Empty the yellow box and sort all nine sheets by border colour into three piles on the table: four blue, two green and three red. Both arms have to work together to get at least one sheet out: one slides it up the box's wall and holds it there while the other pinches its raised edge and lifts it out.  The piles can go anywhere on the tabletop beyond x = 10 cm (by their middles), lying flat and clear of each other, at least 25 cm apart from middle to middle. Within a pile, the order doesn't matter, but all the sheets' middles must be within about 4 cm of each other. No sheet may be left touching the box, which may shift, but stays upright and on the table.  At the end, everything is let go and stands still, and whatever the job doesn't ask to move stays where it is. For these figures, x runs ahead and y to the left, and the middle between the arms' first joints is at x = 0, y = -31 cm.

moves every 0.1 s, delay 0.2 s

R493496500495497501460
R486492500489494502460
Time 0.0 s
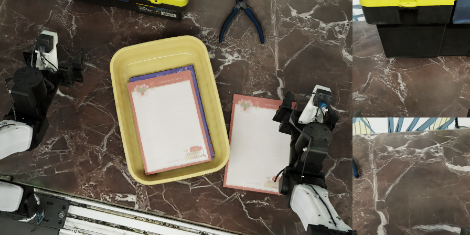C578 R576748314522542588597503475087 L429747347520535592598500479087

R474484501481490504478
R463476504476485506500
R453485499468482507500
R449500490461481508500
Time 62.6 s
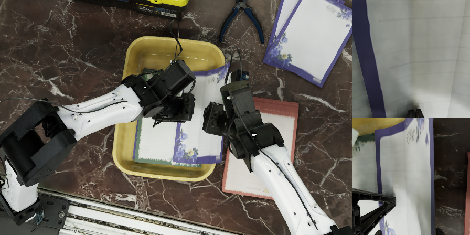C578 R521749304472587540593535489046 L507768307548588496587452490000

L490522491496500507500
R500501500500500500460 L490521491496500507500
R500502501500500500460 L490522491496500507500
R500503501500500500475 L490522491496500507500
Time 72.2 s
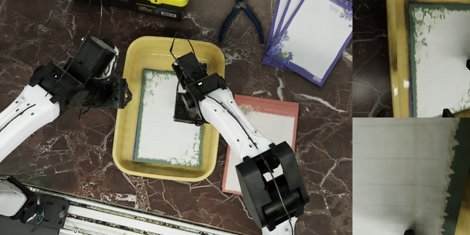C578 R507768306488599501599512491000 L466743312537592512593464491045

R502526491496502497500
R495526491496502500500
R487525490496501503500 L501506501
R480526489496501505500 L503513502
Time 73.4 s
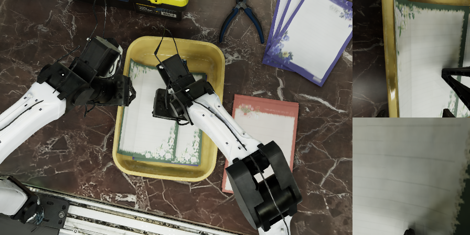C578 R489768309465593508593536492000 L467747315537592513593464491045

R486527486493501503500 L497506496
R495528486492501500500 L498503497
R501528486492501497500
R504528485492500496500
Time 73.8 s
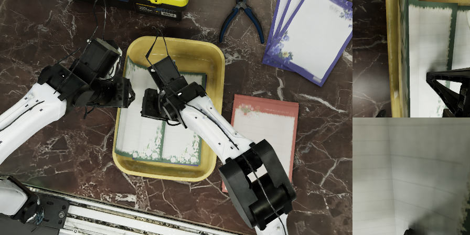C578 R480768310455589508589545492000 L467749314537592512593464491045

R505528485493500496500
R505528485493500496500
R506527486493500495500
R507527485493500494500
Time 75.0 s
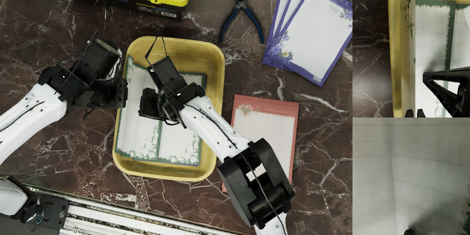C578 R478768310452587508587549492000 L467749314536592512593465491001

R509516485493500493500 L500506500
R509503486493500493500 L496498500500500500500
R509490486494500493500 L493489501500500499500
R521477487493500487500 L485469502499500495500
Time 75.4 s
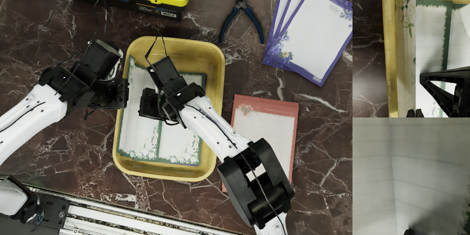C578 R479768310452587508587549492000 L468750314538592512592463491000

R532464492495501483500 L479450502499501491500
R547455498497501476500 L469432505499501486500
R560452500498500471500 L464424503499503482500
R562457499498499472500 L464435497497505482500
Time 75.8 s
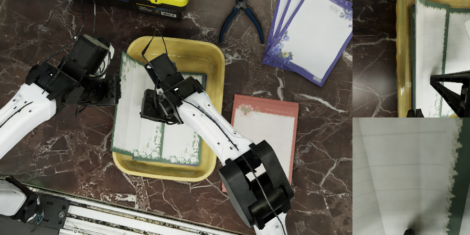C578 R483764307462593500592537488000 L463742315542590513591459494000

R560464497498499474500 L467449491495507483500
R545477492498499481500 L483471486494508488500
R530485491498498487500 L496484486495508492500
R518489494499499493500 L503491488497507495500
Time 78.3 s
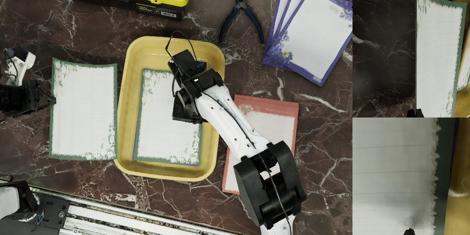C578 R508767306492600499599508489000 L425745309559580514580440508000

R499524496 L479545506508505501500
R500524495497499499500 L483537505507504501500
R500524495497499499500 L490522503506504501522
R500524495497499499500 L494512500504503500522
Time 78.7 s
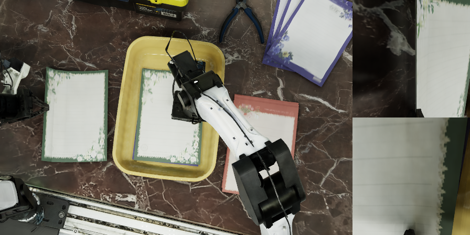C578 R507769307491600501599509489000 L416763310559579515579440505000

R493523495497499502500 L493497497502502500540
R485523494497499505500 L490487495500501499525
R477523494498499508500 L495467495499500501513
R471523494498500510500 L502451495499500504500
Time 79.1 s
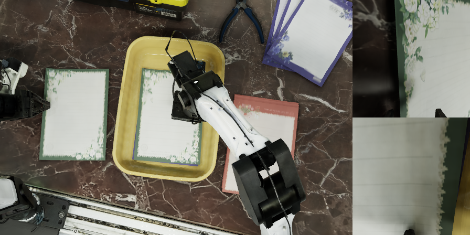C578 R507769307491600501599509489000 L413766312559579517580440500039

R463523493498500513500 L524445493499501507500
R457523492497499514500 L541449490496501509500
R454524490496499515500 L560467488493501509500
R454524488495499515500 L566481491491498509500
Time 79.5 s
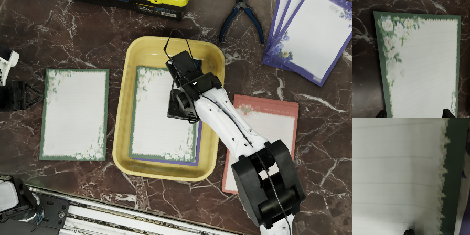C578 R502769309483598505598517489000 L415751315555581521583445493045

R456524487494500515500 L567489496492495510500
R457524486493500515500 L565489504495492512500
R462524485493499513500 L564487512499491512500
R467524484493499511500 L564490516500490512500
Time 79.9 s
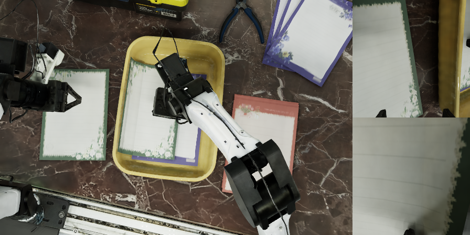C578 R490768310468594509594533491000 L440743310550586510586451486045

R478525484492499506500 L553507515500490511500
R487525483492500502500 L542521513501489509500
R494525483491500500500 L522530511502489507500
R497525483492500498500 L511530511503490505500
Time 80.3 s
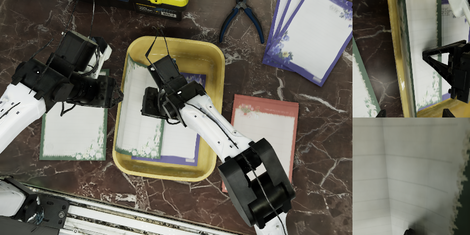C578 R481768311457590509589544492000 L463740311542590507590459483045

R498525483492499498500 L502520511503492503500
R498525483492499497500 L499514507502494502500
R500525483492499497500 L498508505502496502500
R502524484493499496500 L497507503502496502500
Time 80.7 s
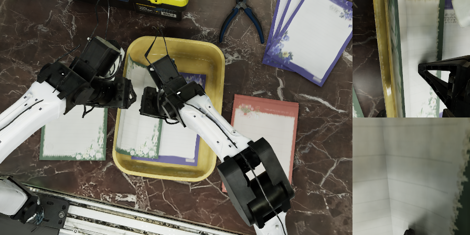C578 R479768311454588509588546491000 L468747313538592509592463489045

R504524484493500495500 L496508502501497502500
R505524484493500494500 L496508501501497502500
R506524484493499494500 L496506500501498502500
R507524484493499494500 L498503500
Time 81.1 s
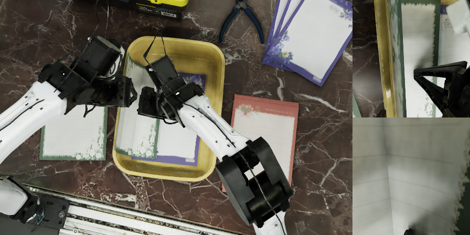C578 R478768311452587509587548492000 L468747314538592511592463490045

R507524484493499494500 L499501501
R507524484493499494500
R507523484493499494500
R507523484493499494500
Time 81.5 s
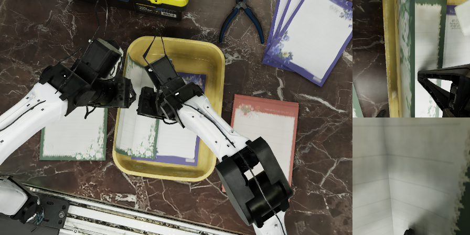C578 R478768311452587509587549492000 L467749314537592512593464491045

R507524484493499494500
R507524484493499494500 L500500499499500500460
R507523484493499494500 L500501499500500500460
R507524484493499494500 L500502499500500500475
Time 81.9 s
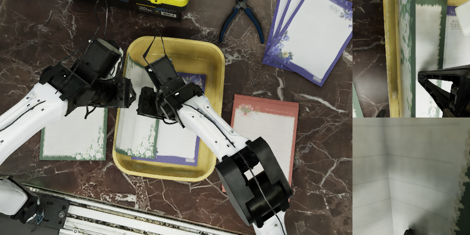C578 R478768311452587509587549492000 L467749314537592512593464491035

R508524484493499494500 L500503499
R508519484493499494500 L500503499
R508514484493499493500 L500504499
R508501484493500493500 L497495500499500499500
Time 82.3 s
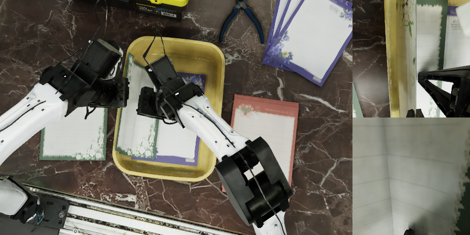C578 R477768311452587509587549492000 L467749314537592513593464491000

R508489484493500493500 L493487500499500498500
R519471486494500491500 L485468501499500494500
R529453493497501490500 L478449501499500491500
R546439500504503489540 L470431502498501485500
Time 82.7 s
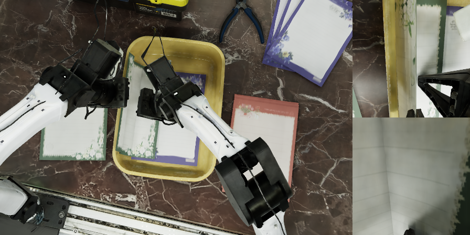C578 R478768309454589505588546490000 L467749314537592513593464491000

R557429506511504490540 L466422501498503481500
R570431509519506493532 L465434496497505481500
R577443506523507494507 L469447490496507482500
R577461500524507495500 L484469485495508487500
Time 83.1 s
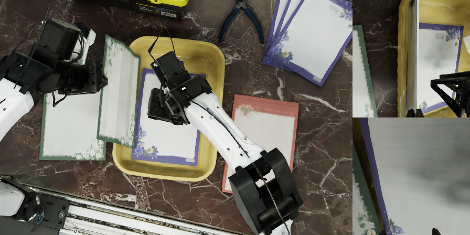C578 R489757306464593505592536487041 L456730319548586517587452496000

R571470504526506497500 L497481485496508491500
R554472510526504499500 L505488487498508494500
R542471515525503500500 L506489491500506495500
R521472518520500500500 L505489495501504496500
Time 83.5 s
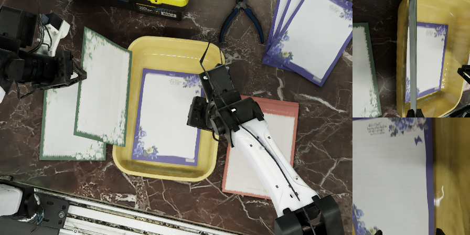C578 R514750302471593521593532484046 L448722318557581513582443497000

R510475517515499500500 L504489497501504497500
R504478515512499500500 L503490498501503497500
R503479513510500501500 L502493499
R503480512509500501500 L501499498
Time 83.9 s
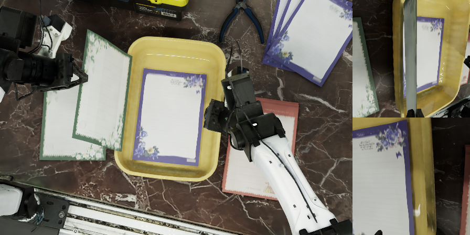C578 R521748303472591532593534486046 L449721317559580510580441495000

R503480510509500501500
R503482509508500501500
R502485507506500501500
R501492505503500500500
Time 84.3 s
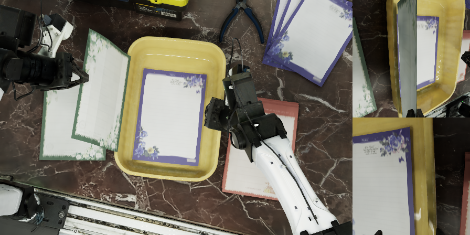C578 R521746305472589536593534488046 L450719316561579509579440493000

R500498503
R499499502
R499499502
R499499501
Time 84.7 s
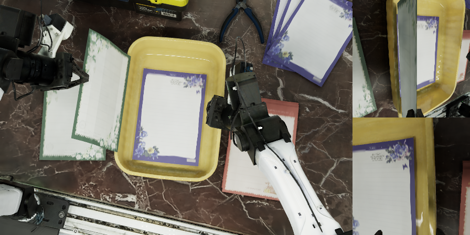C578 R522744306471587539593535490046 L450719316561579509579439493000

hold
hold
R499502499
R499502499
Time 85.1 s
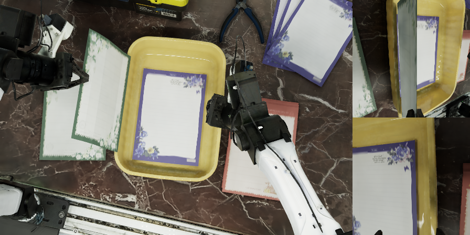C578 R522743307471587540593535490046 L450719316561579509579439493000

R500503499
R500503499
R500503498
R500502499
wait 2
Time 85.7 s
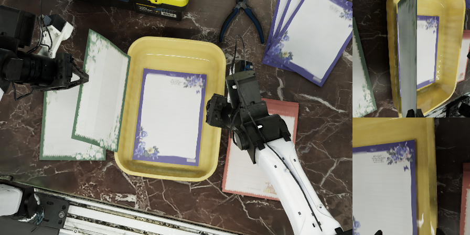C578 R522743307471587539593535490046 L450720316561579509579440493000

hold
L490507497501497500500
L481515493501495501500
L466530488500492501500
L456539488502491500500
L453553492502494500500
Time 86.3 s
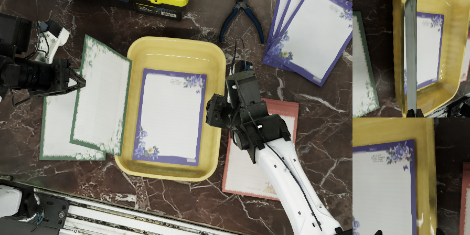C578 R522743306472587539593535490046 L447723314560579511580440497000

L456560496503498499500
L463562503505503499500
L466563506506505499500
L472558508507506499500
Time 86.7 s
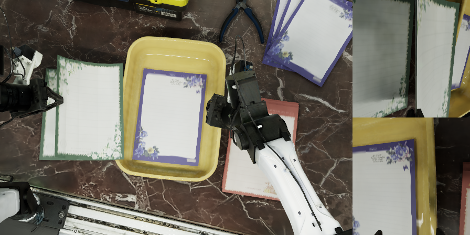C578 R522743306472587539593535490046 L430741308557581515580441509000

L475553509508506499500
L481541510508506499500
L485532509508506499500
L491517508507505498522
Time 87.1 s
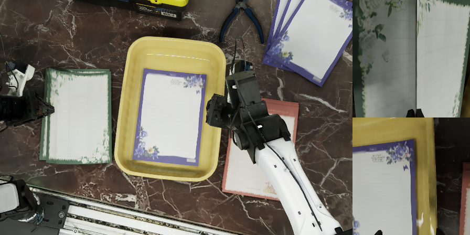C578 R522743306472587539593535490046 L420761308558580514580441509000

L495508505505504498522
L491496503503503498519
L486488501501502498500
L487472501500502499500
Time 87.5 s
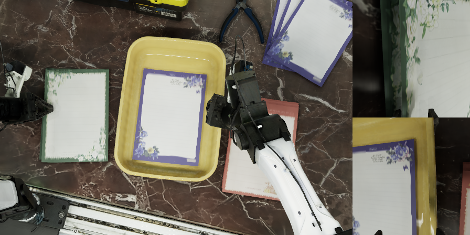C578 R522743306472587539593535490046 L416767310557580518581441503021

L492459500499503501500
L511451496498504504500
L526448493496504507500
L550461491492505511500
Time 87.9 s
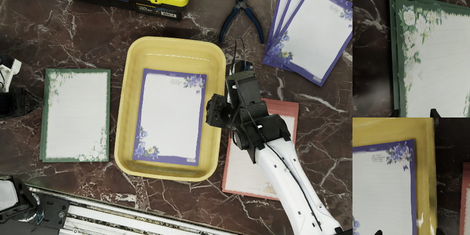C578 R522743306472587539593535490046 L412759313556580521582443501024

L564474492489503514500
L570487494488501517475
L568493499489497519475
L565494505491495521491
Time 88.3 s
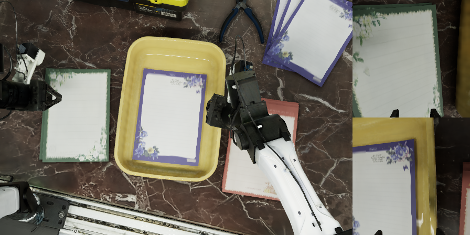C578 R522743306472587539593535490046 L430746311549586513587452488017

L565497508492494522500
L564502505492493523500
L564505501493492524500
L554517498494492523500
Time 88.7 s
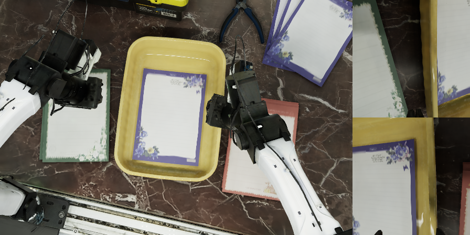C578 R522743306472587539593535489046 L457743311534594503593467483000

L544527496495492521500
L520548497496492517500
L505562499497493513500
L496565501499494509500
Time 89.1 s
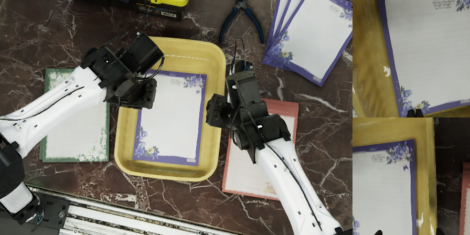C578 R522743306472587539593535489046 L479747310518598498597482484000

L496564503501495506500
L499554505502497503500
L501547507503498501500
L502531507503498501500
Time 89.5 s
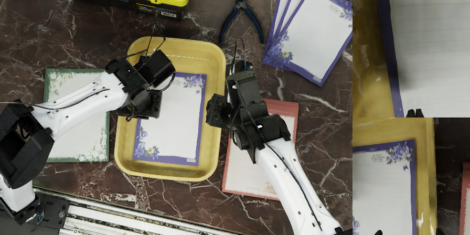C578 R522743306472587539593535489046 L478765308509599495599491489000

L501522506
L500521506
L500522506
L507521504501499500500
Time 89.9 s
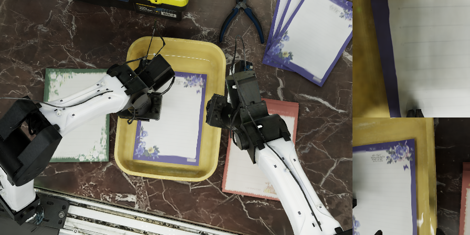C578 R522743306472587539593535489046 L478769308510599496599490490000

L513521502501499497500
R499506497 L521521499500499494500
R498512494 L527521496499499492500
R498518492 L532521493498500491500
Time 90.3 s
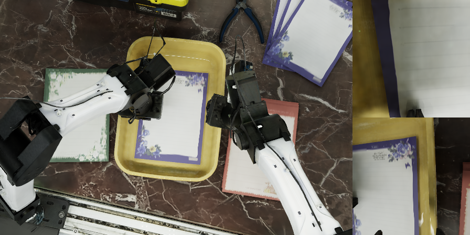C578 R522743307472587539593535490046 L480769309512599497599487491000

R498523489 L534521490496500490500
R497515491 L534521488495500490500
R497507496 L535522487494500489500
R498501499 L535522486494500490500
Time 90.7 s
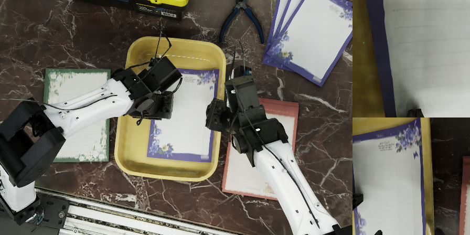C578 R522748304472588538593535489046 L489769309525597500596476490000

R499501498 L535522486494500490500
R500502497 L530522486494500492500
R500502496 L525522487494500494500
R500502496 L514522489494500498500
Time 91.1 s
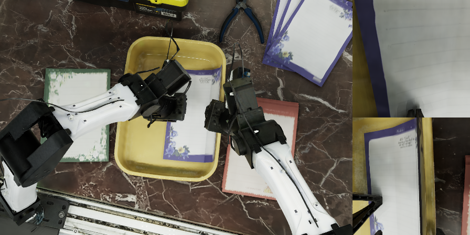C578 R521749305471588539593535489046 L501769308539592499592461490000

R500500498 L506523491495500501500
R500497500 L500523492495500504500
R500496501 L497523492496500505500
R500497500 L496523492496500506500
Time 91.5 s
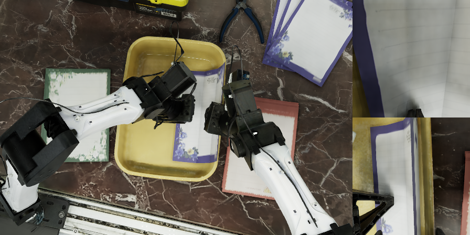C578 R521750304472588538593535489046 L507769307546589498588453491000

L495523492496500506500
L495522492496500506500
L493522491496501506500
L493522492496501507500
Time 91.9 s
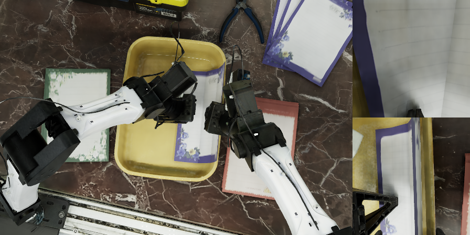C578 R521749304472587540593535489046 L508769307548588497587452491000

R500502500500499500460 L493523492497501507500
R500503500500499500460 L493523492497500507500
R500504500500499500474 L492522492497500507500
R500505500 L492522492497500507500
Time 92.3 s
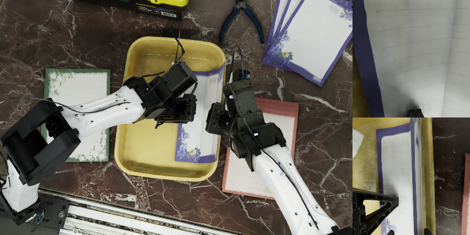C578 R521749304472587540593535489014 L508769307548588497587452491000

R499505500 L491517492496500507500
R499505500 L491512492496500507500
R502496500500500502500 L491500492496500507500
R505488500500500504500 L490489492497500507500
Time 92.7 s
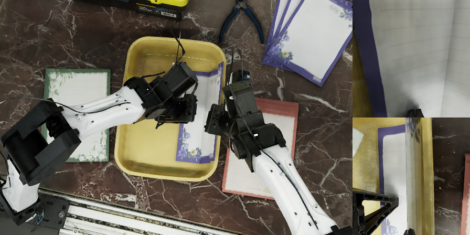C578 R522750304472587540593535490000 L508769307548587497587452491000

R513468499500500507500 L485469496498500510500
R520450498501500511500 L480451501499500512500
R529434498502499515500 L470434509502500513540
R533427495502497519500 L460426513504500514540
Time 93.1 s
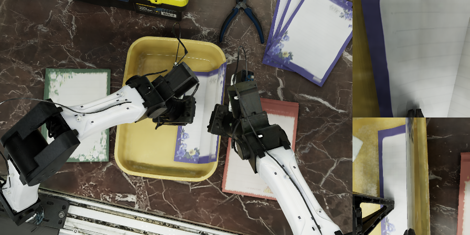C578 R524746303470586540592537488000 L506768305542591493590458493000

R531440490500495519500 L442436511505499512532
R526453486498493518500 L427449510504499509507
R509475485497491514500 L421464507504499505500
R498487487497491510500 L424473505505500500500
